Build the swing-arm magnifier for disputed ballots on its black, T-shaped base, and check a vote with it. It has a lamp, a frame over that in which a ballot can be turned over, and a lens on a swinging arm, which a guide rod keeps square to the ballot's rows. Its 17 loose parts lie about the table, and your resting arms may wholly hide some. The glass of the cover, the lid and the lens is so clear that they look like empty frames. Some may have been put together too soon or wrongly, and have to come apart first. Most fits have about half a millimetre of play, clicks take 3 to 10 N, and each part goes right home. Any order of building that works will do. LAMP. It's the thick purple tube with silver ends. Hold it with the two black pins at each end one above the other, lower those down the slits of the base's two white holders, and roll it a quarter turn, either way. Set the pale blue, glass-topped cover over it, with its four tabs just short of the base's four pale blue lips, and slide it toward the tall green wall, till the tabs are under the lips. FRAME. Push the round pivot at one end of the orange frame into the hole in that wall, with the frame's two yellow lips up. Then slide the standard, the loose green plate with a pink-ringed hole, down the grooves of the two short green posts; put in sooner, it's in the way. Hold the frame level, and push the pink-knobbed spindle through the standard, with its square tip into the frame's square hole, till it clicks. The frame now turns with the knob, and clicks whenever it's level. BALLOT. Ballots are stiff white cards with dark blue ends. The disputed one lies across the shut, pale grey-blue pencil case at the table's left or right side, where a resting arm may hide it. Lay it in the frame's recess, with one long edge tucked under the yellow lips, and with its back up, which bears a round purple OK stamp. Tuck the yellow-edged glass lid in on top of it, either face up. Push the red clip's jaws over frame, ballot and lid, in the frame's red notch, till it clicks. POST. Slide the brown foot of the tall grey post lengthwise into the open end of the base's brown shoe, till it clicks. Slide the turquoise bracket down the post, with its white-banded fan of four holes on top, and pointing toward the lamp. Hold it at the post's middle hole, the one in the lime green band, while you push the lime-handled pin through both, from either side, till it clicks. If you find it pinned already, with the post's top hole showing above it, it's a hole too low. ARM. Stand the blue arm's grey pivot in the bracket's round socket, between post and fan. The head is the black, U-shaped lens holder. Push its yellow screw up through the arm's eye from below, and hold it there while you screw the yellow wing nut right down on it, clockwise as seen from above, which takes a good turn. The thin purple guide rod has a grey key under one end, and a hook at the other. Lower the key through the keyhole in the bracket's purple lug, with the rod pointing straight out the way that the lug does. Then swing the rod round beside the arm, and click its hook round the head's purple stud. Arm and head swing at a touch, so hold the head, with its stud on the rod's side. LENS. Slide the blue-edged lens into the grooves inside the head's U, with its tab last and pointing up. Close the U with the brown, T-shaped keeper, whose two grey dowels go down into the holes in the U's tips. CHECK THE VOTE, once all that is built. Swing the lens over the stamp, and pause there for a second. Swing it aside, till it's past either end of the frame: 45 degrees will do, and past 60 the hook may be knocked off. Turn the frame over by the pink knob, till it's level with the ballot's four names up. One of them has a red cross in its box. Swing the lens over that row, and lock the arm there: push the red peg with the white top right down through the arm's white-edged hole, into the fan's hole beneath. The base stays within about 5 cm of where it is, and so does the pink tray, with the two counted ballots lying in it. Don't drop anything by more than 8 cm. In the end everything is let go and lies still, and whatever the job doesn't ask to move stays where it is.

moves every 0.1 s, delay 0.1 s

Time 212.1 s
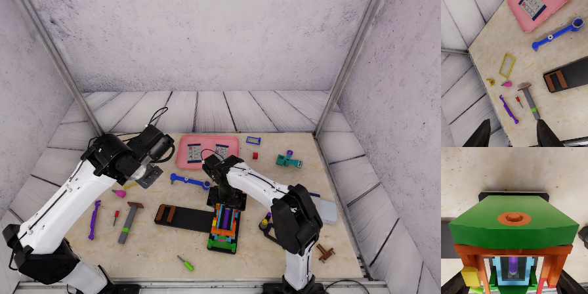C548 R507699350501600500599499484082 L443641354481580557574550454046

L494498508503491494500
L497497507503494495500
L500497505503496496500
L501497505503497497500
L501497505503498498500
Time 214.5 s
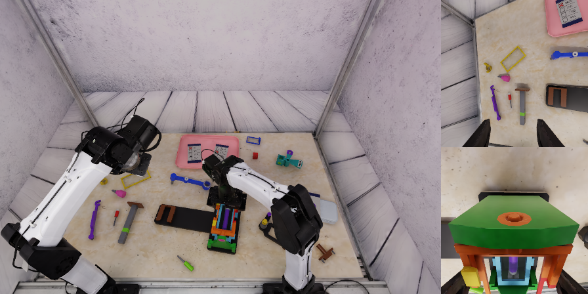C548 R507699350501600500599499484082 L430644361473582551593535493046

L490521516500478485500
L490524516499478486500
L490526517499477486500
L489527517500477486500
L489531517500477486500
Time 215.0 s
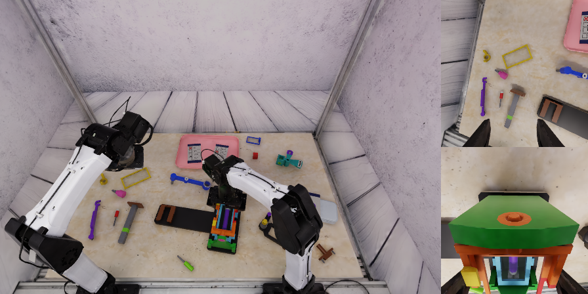C548 R507699350501600500599499484082 L423650367470585544595521523046

L489532518500477486500
L489537520500477486500
L488540520500477486500
L489544518499478487500
L490544518499479488500
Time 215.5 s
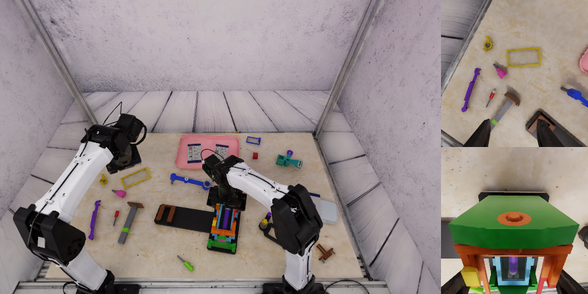C548 R507699350501600500599499484082 L414663373469588535585510552046

L495536515499483490500
L494538512499484490500
L492540510499484491500
L492539508498485491500
L491542507498484491500
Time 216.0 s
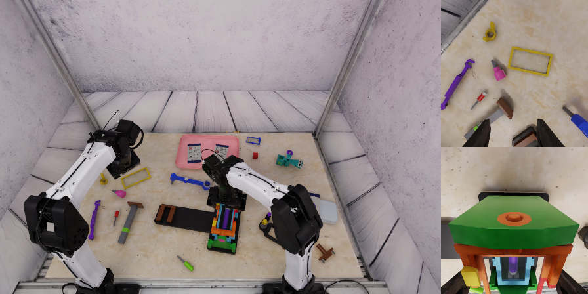C548 R507699350501600500599499484082 L408677377469591527570503571046

L490543506498484491500
L491540503498485492500
L490542501497484492500
L490543499497484492500
L490541496497485493500
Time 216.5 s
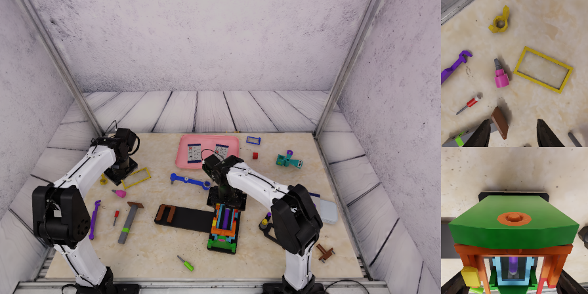C548 R507699350501600500599499484082 L402691378470594519554500584046

L491539494496486493500
L493533495497489494500
L495529495497490494500
L497526494497492495500
L499522494496494495500
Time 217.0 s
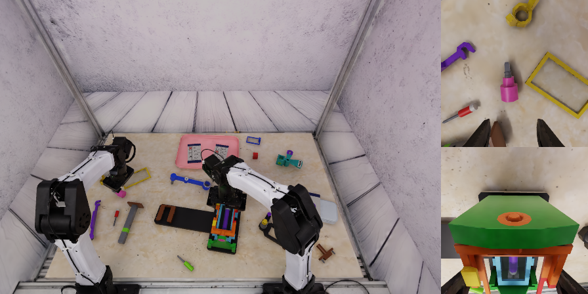C548 R507699350501600500599499484082 L397702376472595513539499592046

L500520494496495495500
L500518496496497496500
L500518496496498496500
L501518496497499497500
L501518496497500497500
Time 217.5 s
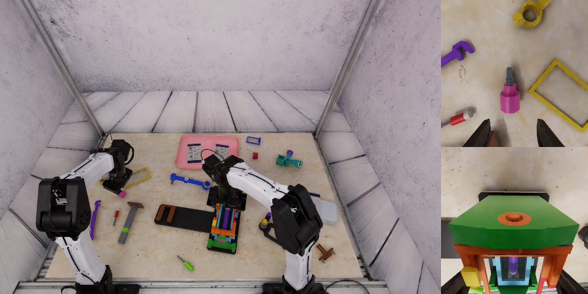C548 R507699350501600500599499484082 L395707377473595512534498594046

L501516496497500497500
L502513497496500497500
L503511497496501497500
L504510495496501497500
L504508495496501497500
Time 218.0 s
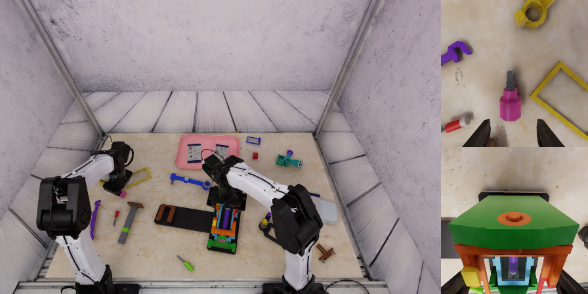C548 R507699350501600500599499484082 L394709377473595512533498594046

L504508495496501497500
L504508494496501497500
L503507495496501497500
L502505496497501498500
L501503496
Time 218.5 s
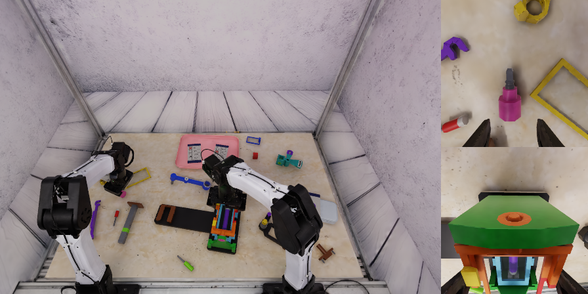C548 R507699350501600500599499484082 L395711377475596511533498594046

L501501497
L500500497
L500500498
hold
hold
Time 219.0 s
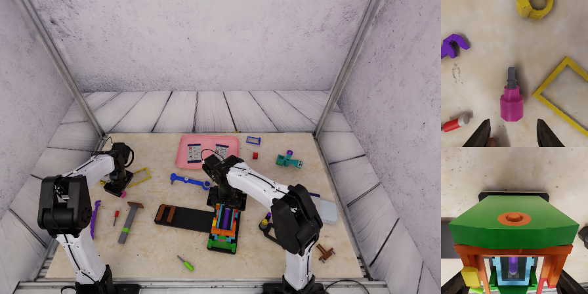C548 R507699350501600500599499484082 L395711376476597509533499594046

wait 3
L498507502
L496512503
L495516504
L495515506502500501500
L496509507503500501500
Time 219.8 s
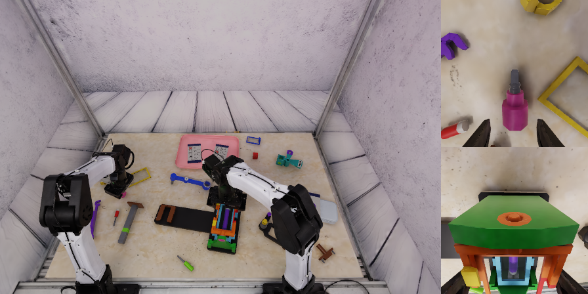C548 R507699350501600500599499484082 L395715375476597507533502594046

L497506506503500500500
L497506504
L497507502
L498508502
L498509504
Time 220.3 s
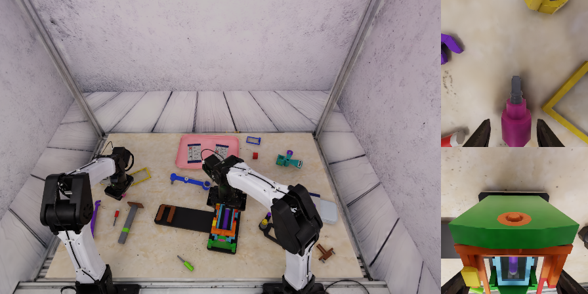C548 R507699350501600500599499484082 L394718375476597507534501594046

L498507504
L498505504
L499502504
L499501504
L499500504
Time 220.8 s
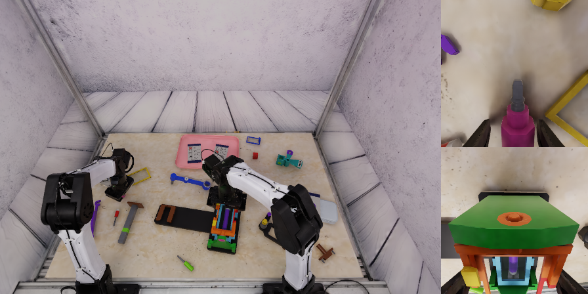C548 R507699350501600500599499484082 L393720375475597508534501594046

L499500504501499500460
L500500503501499500460
L500500502501500500474
L500500502501500500474
L500500502500500500474
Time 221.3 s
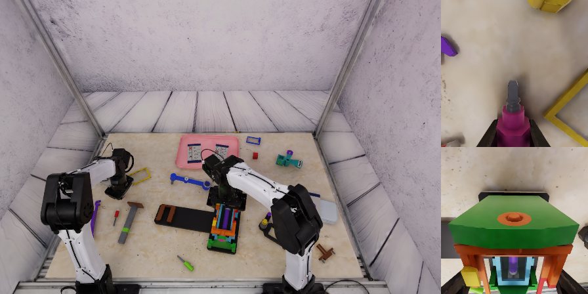C548 R507699350501600500599499484082 L393720376475597508534500594027

hold
hold
hold
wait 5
R500500500500500500490 L500490499
L500481499
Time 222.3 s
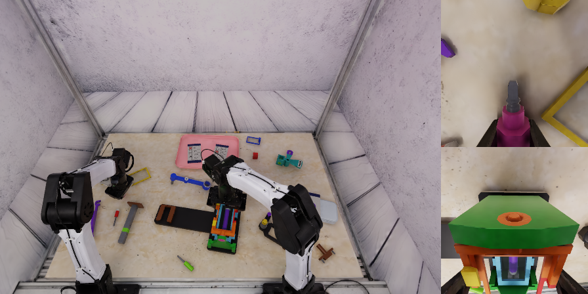C548 R507699350501600500599499484082 L393720376475597508534500594027

L500475499500499500490
L500472498
L505465495501500500490
L510457494501502501490
L515447496503504501490
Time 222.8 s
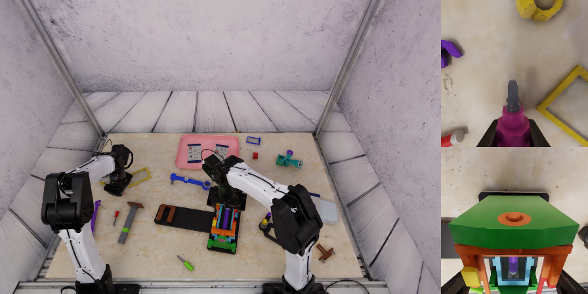C548 R507699350501600500599499484082 L393715376476597507533502594027

L518440498506505502490
L518444497506506503490
L518446493505506503490
L517447490505506503490
L517445489505506503490
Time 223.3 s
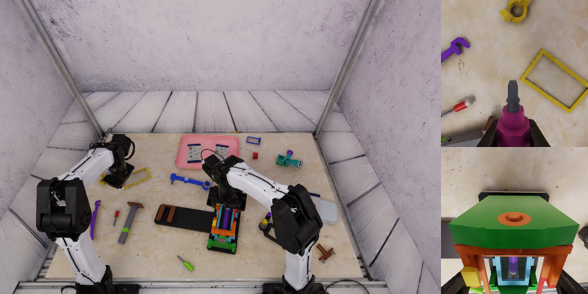C548 R507699350501600500599499484082 L399699378476596513539497592027

L512456490505504503490
L511455489506504503490
L511454486506504503490
L515447485507506503490
L511454488507504503490
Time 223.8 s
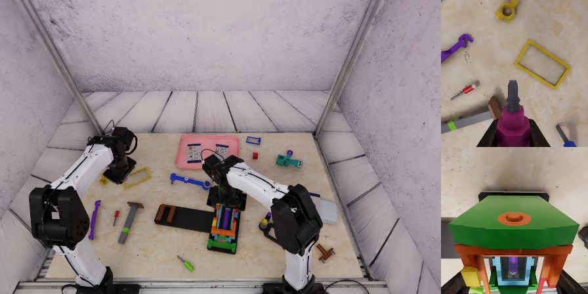C548 R507699350501600500599499484082 L406687376477596519545494589027

L511454485507504503490
L511455481506505503490
L514450479507506503490
L518445477508507502490
L518446474509507502490
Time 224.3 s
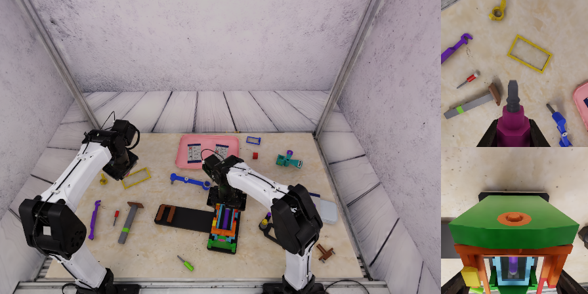C548 R507699350501600500599499484082 L412673373479594526552488585027

L518449472508507502490
L520455469507508502490
L521457468507508501490
L522460468507509501490
L523462467507509500490
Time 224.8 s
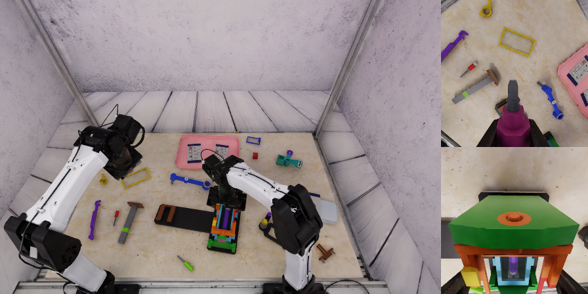C548 R507699350501600500599499484082 L423658365483592535563483576027

L524465467507510499490
L525468467507510499490
L526472467507510499490
L528475467506511498490
L528477468506511498490
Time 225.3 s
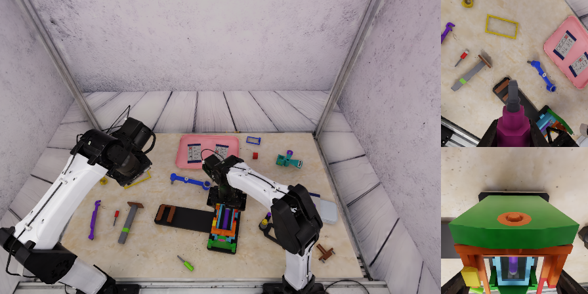C548 R507699350501600500599499484082 L437649355492591541575478563027

L528480468505511498490
L528483469505511498490
L528485469505511497490
L527489470504511498490
L527492470504510498490
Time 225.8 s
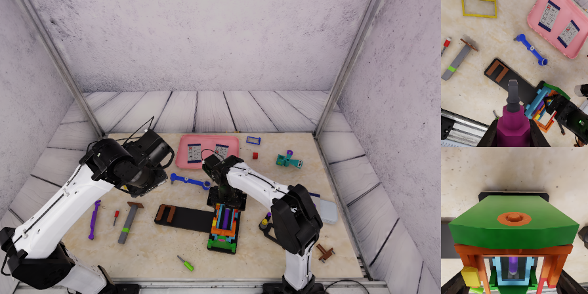C548 R507699350501600500599499484082 L452647344502591542586477546027

L527494471503510498490
L517495480503506498490
L517498481503506499490
L521501480503508499490
L529505475502511499490
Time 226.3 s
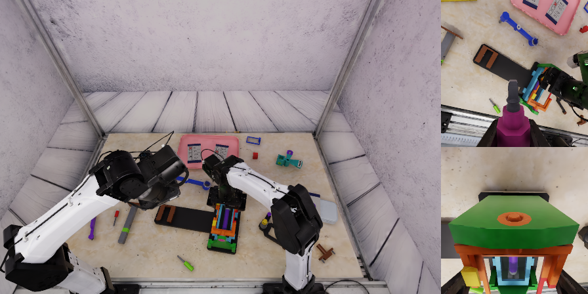C548 R507699350501600500599499484082 L464647334509591541591476533027

L523505482502508499490
L523508484502507499490
L525511482501507499490
L530514476501510500490
L524510482501507499490
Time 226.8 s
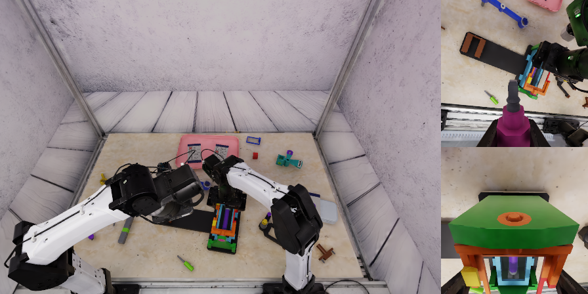C548 R507699350501600500599499484082 L474651325514591538595478520027

L522513483501507500490
L522515482500507500490
L526521477500509500490
L522517481500507500490
L520520484500506500490
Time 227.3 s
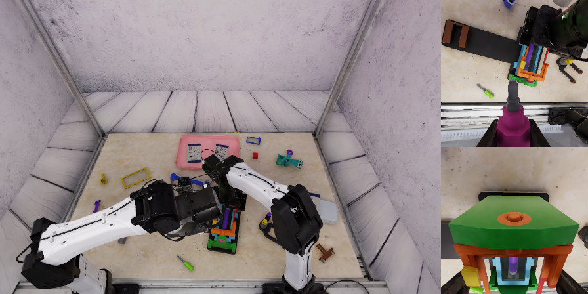C548 R507699350501600500599499484082 L484659318514593535598482508027

L521522485500506500490
L523529481499508502490
L518521484499507501490
L517523485499506501490
L515525485499507501490
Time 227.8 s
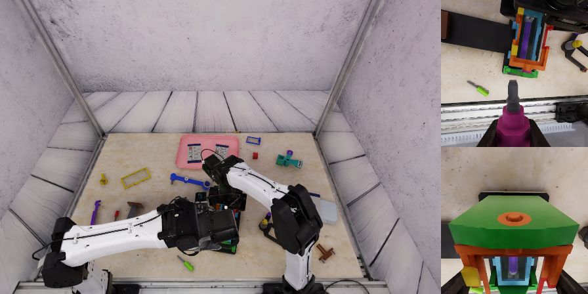C548 R507699350501600500599499484082 L492670312512594532599487500027

L517532481499508502490
L514526484499507502490
L512526484499507502490
L510527484499507502490
L509534480499509504490
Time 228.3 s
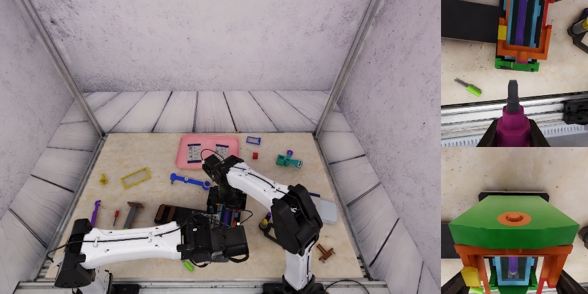C548 R507699350501600500599499484082 L497682308510595530599491494027

L507527483499508503490
L505525486500507503490
L504521490500506502490
L503521490500506502490
L502521491500506503490
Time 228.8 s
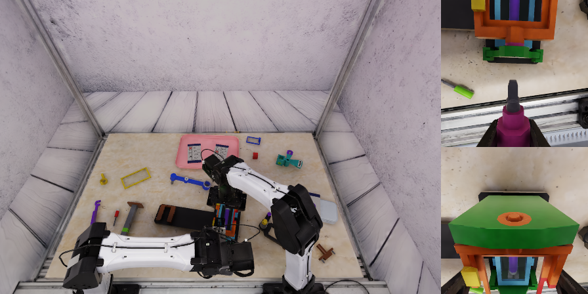C548 R507699350501600500599499484082 L499693303506596528599497487027

L501512492500505502490
L500506498500503500490
L499503503
L498503505
L497502506500501500490
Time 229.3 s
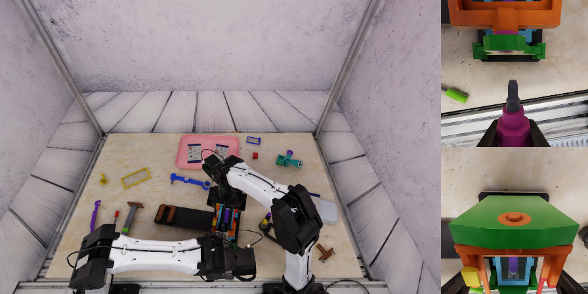C548 R507699350501600500599499484082 L500699302505596527599499484027

L497502508
L496503509
L496504508
L496503504
L497501502
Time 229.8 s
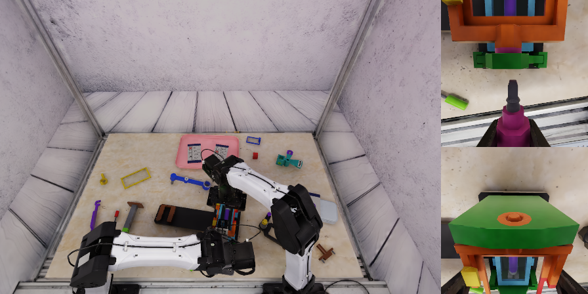C548 R507699350501600500599499484082 L500699305506596527599499484027

L497500500
L497500500
L497500500
L497500500
L497500500
L497499500
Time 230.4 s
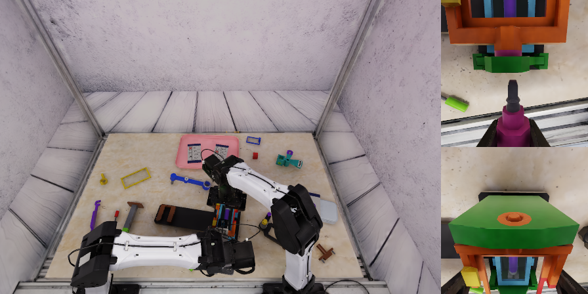C548 R507699350501600500599499484082 L500700306505596527599499483027

L499498500
L500497500
L500497500
L500497500
L500497500
L500497500
L500497500
L500497500
L500497500
L501497500
hold
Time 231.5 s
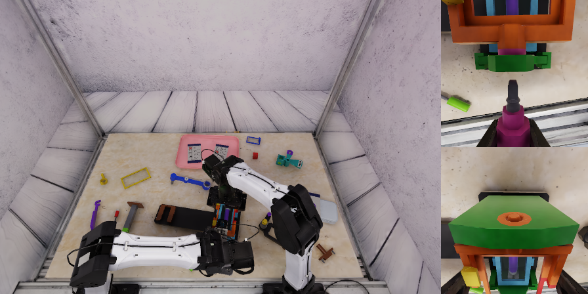C548 R507699350501600500599499484082 L499700306505596527599500483027

hold
hold
L501497503502500501508
L502495507503501501500
L501497508503501501500
L500500508503501502500
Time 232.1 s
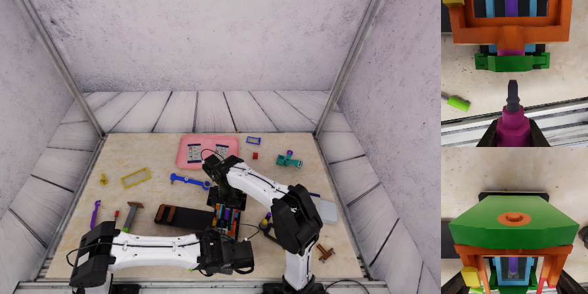C548 R507699350501600500599499484082 L499700306505596527598499483027

L499501507503501502500
L499501505503501502500
L499501505503501502500
L499501505503500502500
L500501504503500502500
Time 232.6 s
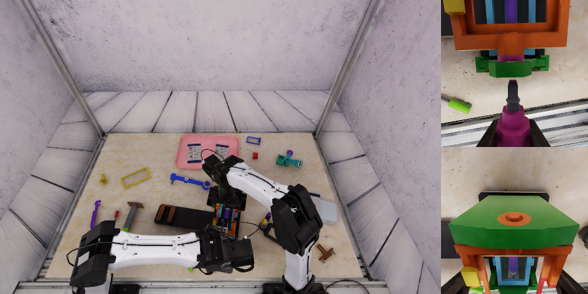C548 R507699350501600500599499484082 L499699307505596527598500482028

L499501504503500502500
L500501504
L500501503
hold
L500503500
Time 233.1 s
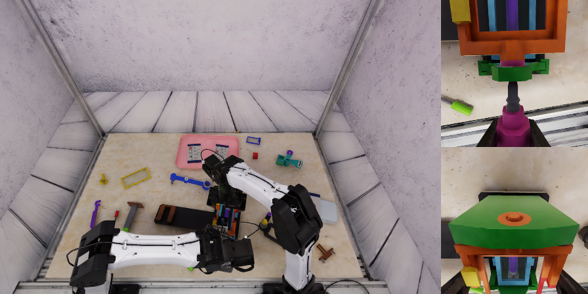C548 R507699350501600500599499484082 L499699308505595530598500482028

L499504500
L499504499
L500502499
hold
hold
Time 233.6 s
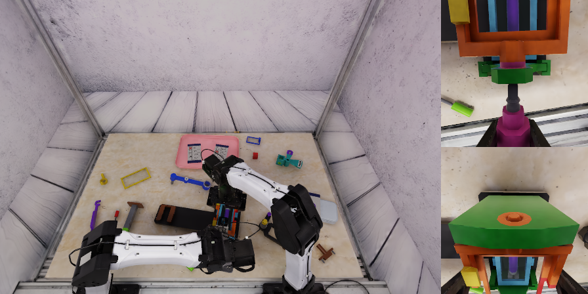C548 R507699350501600500599499484082 L499700308504595530598502482028

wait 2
L502500500
L503501502499500499500
L502501504
L501500506
L501500504
L502500502
L502500500
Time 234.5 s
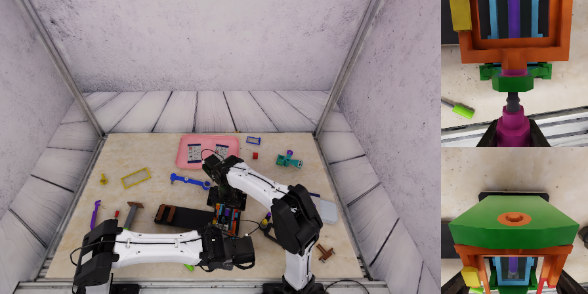C548 R507699350501600500599499484082 L499700309503595530598502482028

L502500500
L502500500
L502500500
L502500500
hold
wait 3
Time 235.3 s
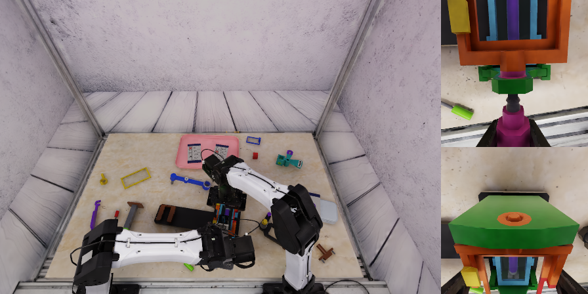C548 R507699350501600500599499484082 L499700310504595530598502482028

hold
hold
hold
R500500500499500501490
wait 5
R500499500499500501490
hold
hold
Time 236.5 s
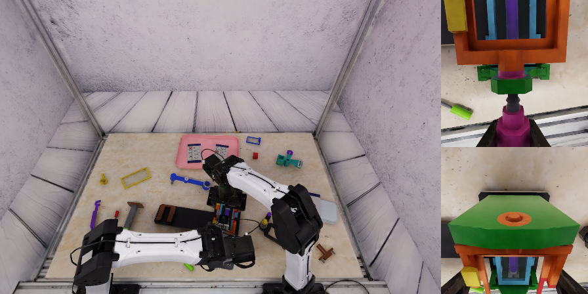C548 R507699350500600499599500483082 L499700310504595529598501482028

hold
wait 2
L500500502
L501500504
L501500506
L501500508
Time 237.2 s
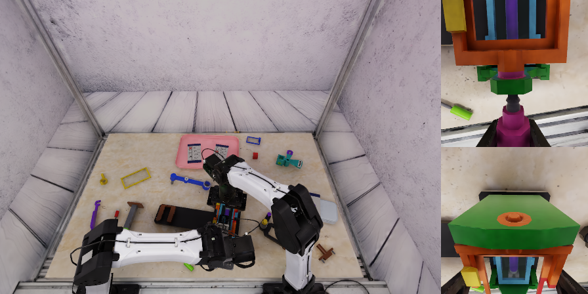C548 R507699350500600499599500484082 L499700310504595529598501482028

L502500509
L502500509
L502500506
L502500505
L502499504
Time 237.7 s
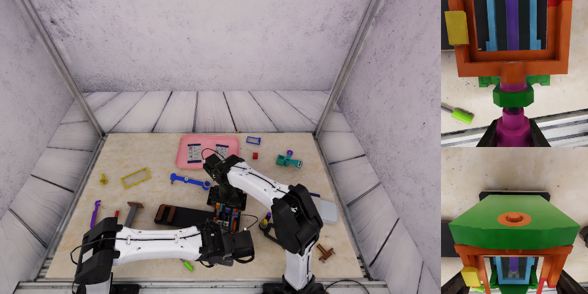C548 R507699350499600499599500484082 L499700312505596529598501481028

L502499503
L502499503
L502500503
L502500503
L501500502
hold
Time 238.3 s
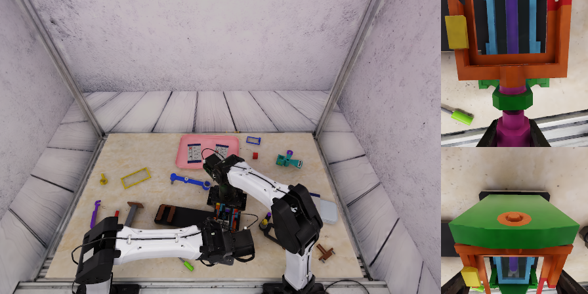C548 R507699350500600498599500484082 L500700312505596529598501482028

hold
hold
L502497510505498500500
L503495518509496499500
L503495518509496498500
L502493522510495497500
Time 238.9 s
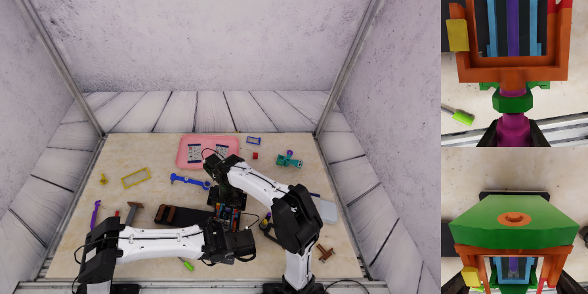C548 R507699350500600499599500484082 L500700313503595530598502482028

L504491526512494496500
L504491526512495496500
L504489530514494496500
L504488532515493495500
L504487532515493495500
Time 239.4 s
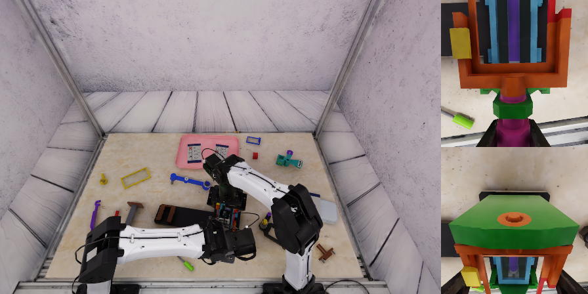C548 R507699350500600499599500484082 L500700314503595531598502483028

L504487532515493495500
L504486535516493495500
L505485538517493495500
L505483540518492494500
L505483541519492494500
L505483541519492494500
L505483541518492494500
L505483541518492494500
L505483541518492494500
L505483541518492494500
L505483541518492494500
L505483541518492494500
L505483541518492494500
L503489527513494496500
L502494515509496497500
L501497506506497498500
L500500500504498499500
L500500501502499500500
L499500502500500500500
R500500500500500500514 L499500503501500500517
R500500500500500500508 L500500501501500500517
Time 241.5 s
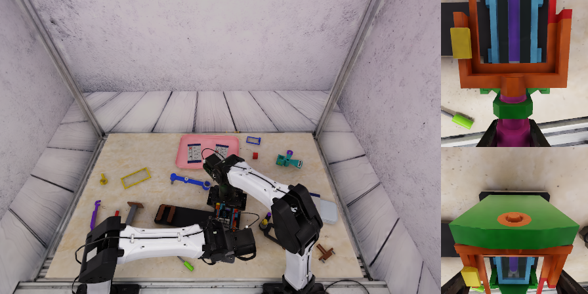C548 R507699350500600499599500484082 L500700314504595531599502483030

R500500500500500500507 L501500501501500500511
R501501498
R502501497
R502501497
R503493497 L497493495
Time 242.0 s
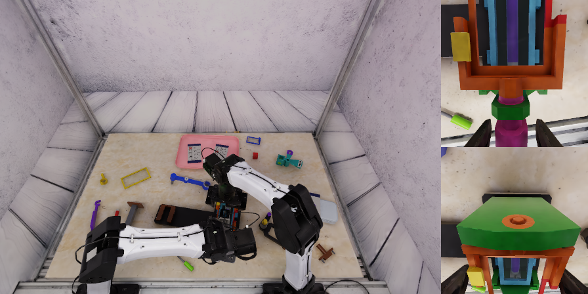C548 R506698351499600500599501484089 L501699315504595532599501483044

R503484496 L495484489500501501500
R502479497 L497480489
R502477497 L498477492
R503484497 L498482493
R504492495 L495489495
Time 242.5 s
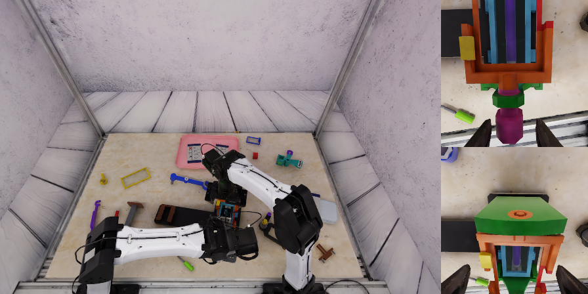C548 R506693352498600501599502484089 L502695314504595532598501482044

R505497494 L493495494
R504498494 L494496494
R504498495 L495496495
R503498496 L496496495
R503498497 L496495495
